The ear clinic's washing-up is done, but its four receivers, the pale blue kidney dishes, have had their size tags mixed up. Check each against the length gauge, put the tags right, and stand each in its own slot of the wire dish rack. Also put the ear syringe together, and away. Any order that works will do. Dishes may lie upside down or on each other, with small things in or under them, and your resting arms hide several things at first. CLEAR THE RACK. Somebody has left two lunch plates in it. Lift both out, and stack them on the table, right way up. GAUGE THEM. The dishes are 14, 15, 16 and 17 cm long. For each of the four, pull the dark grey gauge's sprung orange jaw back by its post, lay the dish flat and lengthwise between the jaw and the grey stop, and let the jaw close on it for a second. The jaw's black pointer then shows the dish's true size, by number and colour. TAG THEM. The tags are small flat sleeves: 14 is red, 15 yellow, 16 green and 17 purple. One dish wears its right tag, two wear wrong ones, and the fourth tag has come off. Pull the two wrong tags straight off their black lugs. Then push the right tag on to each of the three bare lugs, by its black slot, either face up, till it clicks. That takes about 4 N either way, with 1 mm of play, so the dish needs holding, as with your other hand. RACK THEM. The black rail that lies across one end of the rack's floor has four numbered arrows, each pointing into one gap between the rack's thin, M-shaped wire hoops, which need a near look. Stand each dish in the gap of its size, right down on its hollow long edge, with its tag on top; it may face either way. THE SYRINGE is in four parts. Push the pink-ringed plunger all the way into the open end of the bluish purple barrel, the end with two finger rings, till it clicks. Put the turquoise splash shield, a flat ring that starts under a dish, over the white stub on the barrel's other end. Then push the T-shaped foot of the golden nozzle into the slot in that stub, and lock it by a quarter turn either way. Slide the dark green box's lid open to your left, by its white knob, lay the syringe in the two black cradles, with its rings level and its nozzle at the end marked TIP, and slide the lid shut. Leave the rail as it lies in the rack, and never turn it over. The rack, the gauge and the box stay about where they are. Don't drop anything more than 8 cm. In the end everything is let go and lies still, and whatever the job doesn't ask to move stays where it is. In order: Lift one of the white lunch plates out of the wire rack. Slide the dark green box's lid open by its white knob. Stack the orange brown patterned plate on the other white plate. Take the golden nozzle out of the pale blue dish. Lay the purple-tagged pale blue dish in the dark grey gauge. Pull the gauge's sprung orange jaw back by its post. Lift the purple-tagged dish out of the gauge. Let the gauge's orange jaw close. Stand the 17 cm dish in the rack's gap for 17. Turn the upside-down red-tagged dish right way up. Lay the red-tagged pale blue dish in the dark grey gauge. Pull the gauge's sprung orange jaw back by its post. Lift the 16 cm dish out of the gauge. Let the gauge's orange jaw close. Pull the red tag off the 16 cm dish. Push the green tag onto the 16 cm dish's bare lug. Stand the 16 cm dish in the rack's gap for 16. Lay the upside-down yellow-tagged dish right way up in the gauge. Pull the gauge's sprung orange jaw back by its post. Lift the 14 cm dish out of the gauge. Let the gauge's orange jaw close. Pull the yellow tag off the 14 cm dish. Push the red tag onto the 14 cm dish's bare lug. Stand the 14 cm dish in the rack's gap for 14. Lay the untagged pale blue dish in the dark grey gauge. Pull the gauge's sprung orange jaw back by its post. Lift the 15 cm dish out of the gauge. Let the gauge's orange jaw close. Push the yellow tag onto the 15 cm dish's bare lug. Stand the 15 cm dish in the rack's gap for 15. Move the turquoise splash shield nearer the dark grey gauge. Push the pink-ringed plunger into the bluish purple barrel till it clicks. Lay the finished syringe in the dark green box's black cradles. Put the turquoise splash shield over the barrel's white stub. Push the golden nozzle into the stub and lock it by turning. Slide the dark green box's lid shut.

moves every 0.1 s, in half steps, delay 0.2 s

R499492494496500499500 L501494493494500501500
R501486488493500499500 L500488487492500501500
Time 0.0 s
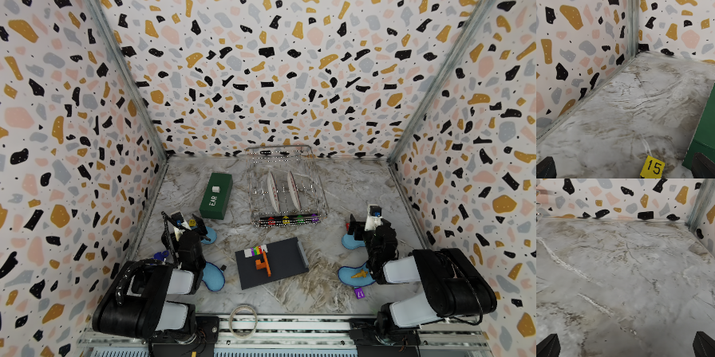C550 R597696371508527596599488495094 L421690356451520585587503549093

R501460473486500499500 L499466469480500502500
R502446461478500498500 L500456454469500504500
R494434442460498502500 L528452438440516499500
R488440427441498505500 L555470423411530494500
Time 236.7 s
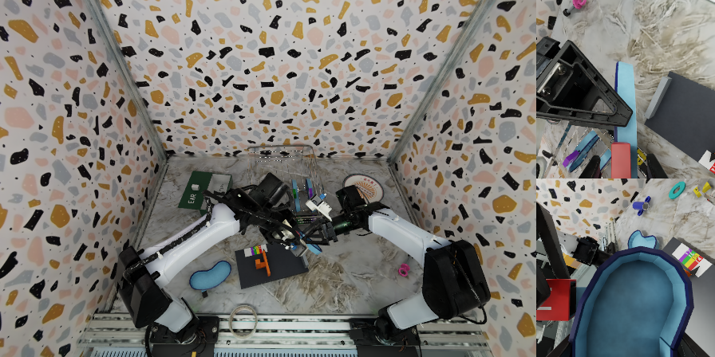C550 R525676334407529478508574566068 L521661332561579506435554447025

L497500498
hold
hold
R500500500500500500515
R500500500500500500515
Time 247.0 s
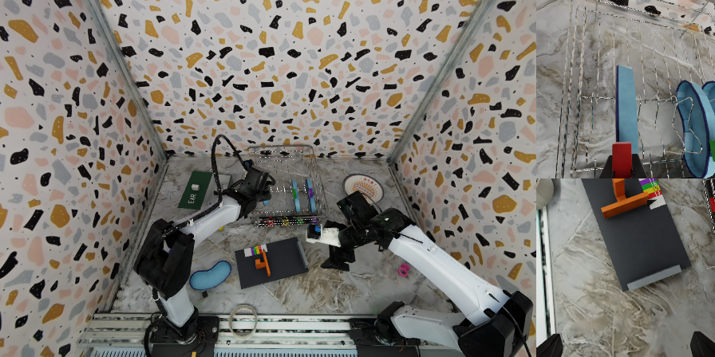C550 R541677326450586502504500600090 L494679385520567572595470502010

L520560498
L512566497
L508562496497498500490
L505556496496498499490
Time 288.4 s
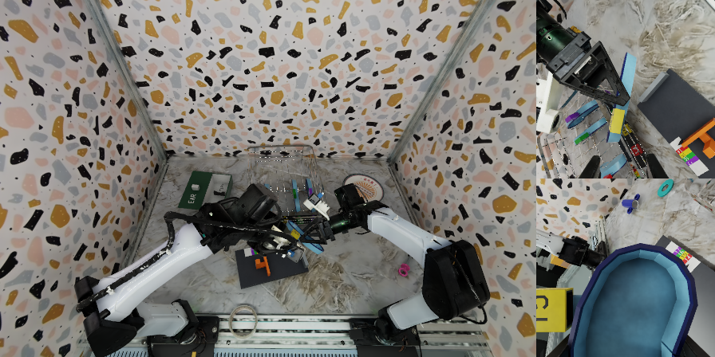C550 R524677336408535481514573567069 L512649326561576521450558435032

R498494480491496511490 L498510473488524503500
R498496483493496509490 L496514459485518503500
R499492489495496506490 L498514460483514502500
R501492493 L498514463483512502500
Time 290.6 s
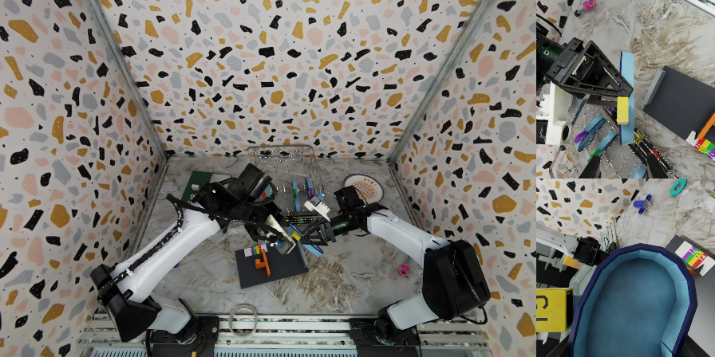C550 R524676334407529478509576564069 L511649329562578508437556446032

hold
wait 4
L508506503
L515514507
L530530513500500503500
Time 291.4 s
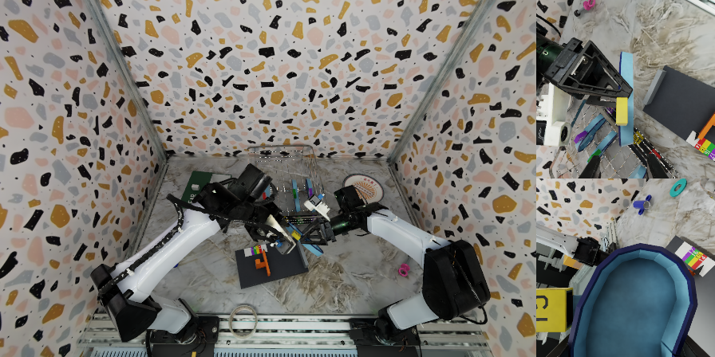C550 R524676334407529478509576564069 L511649329562578508437556446032

L545546520
L551552522
L546552523
L532540515502498501500
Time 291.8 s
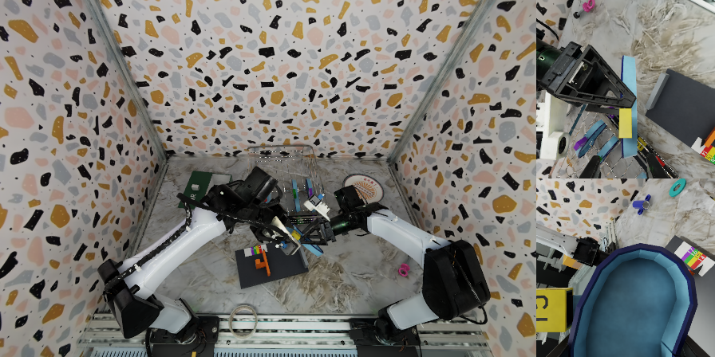C550 R524676334407529478509576564069 L516653330562578507436556447032

L522532507500500503500
L513522503
L509514505
L504510505
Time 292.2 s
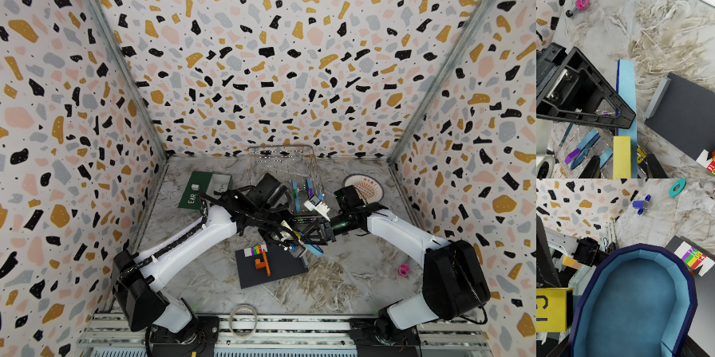C550 R524676334407529478509576564069 L520659331561579506435555447032

L504510505
L504510505
L504510505
L502508504
L500504503
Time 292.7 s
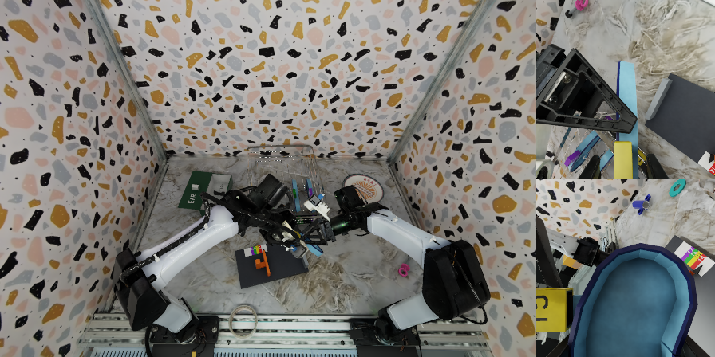C550 R524676334407529478509576564069 L521660331561579506435554447031

L500500500502500501475
L500498500500500500475
L500498500500500500488
hold
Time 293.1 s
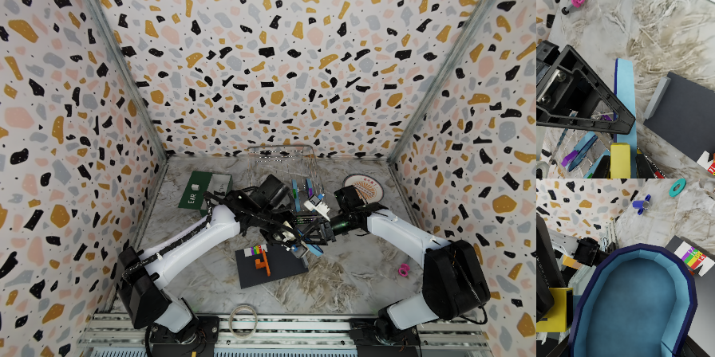C550 R524676334407530478509576564069 L521661331560579507435554447014

hold
hold
R500500500500500500515
R500500500500500500515
R500500500500500500511
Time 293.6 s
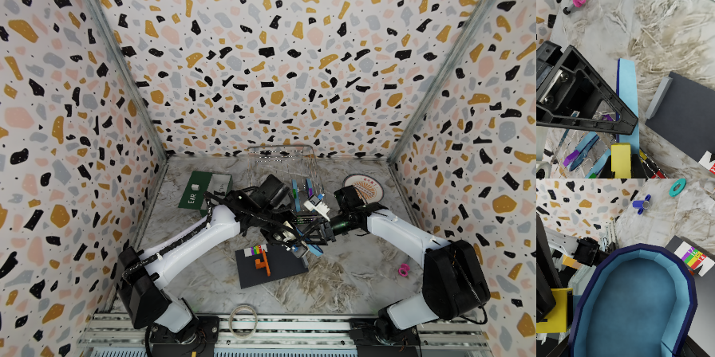C550 R524676334407530478509576564070 L521661331560579507435554447010

hold
L502496501
L502494501
R510498497 L502494501
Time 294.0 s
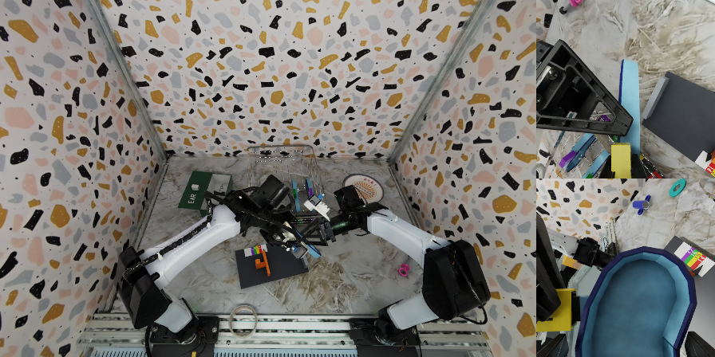C550 R524676334407530478509576565082 L521662331559580506434553446010

R520496498 L502494501
R542486492498496499500 L502494501
R564480489497494500500 L502496501
R561482487494494501500 L503496500
R547496478489492501500 L503496500
R537512478488500493500 L500490510497484498490
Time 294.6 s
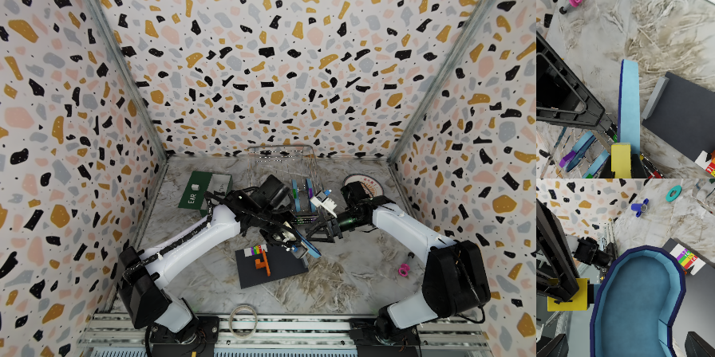C550 R530672336407531480510573568082 L521662331559580506434553446010

R536520490490508487500 L496484522491468495490
R572542495493528464495 L487472546480430490490
R607562489495544445495 L480458565473398486490
R646580479492562425492 L473450583469374478490
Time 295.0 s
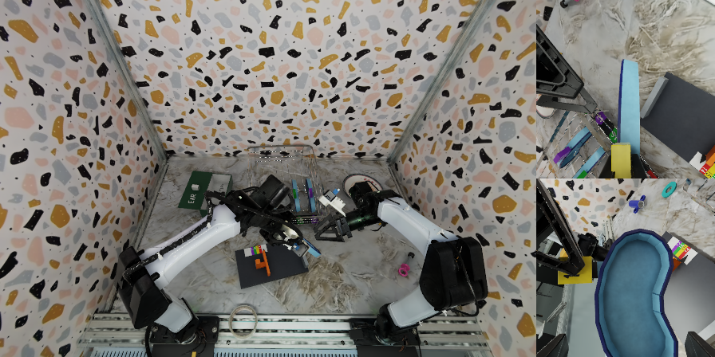C550 R536672337408534481513573567081 L520662332559581507439550438010

R666592475491572417494 L467442591469362471490
R675596474487584416492 L466446595472362461490
R678596473485590422495 L465450597477364454490
R675590474487596429492 L468452597482368445490
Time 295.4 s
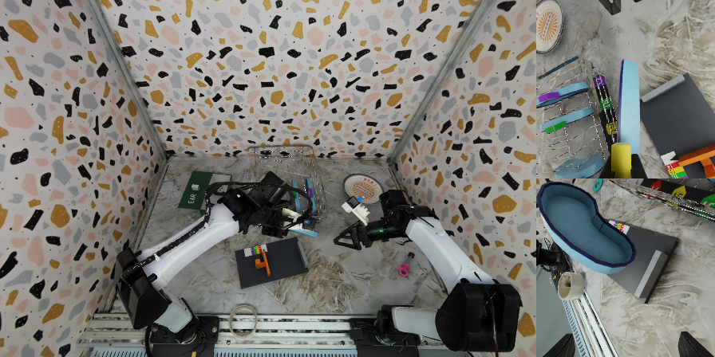C550 R559679335421561512555560559071 L517659340553581525484538409010

R674582478490600434495 L466454595487370439490
R671574479495604441493 L466458593490374431490
R669566482499606446495 L463466590492376428490
R670560483506610449493 L461472589495380422490
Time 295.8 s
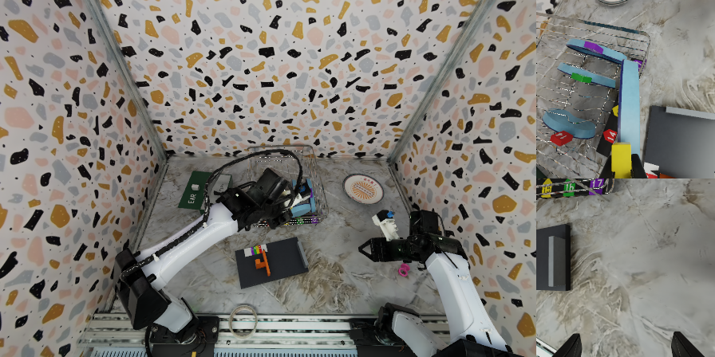C550 R586689331459582541591534522062 L514656350547576546547522415010

R669552484511612453495 L460474591498382418490
R665544486516610454493 L460482591502386413490
R659534487520608455500 L460490591506388408490
R614536487513578467500 L465516594498402415490
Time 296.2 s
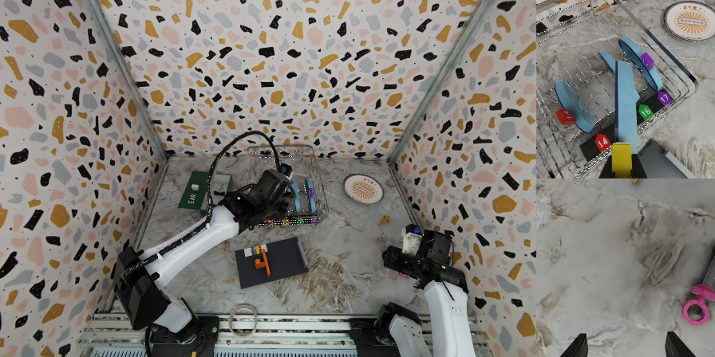C550 R610696326506584555595511472053 L511655360539566564588494453010

R569536486505548481500 L470538598490416421490
R541520493501526488500 L475554582484452455490
R526512495502516491500 L477562556483486487490
R521510496501512493500 L487536530490504500490
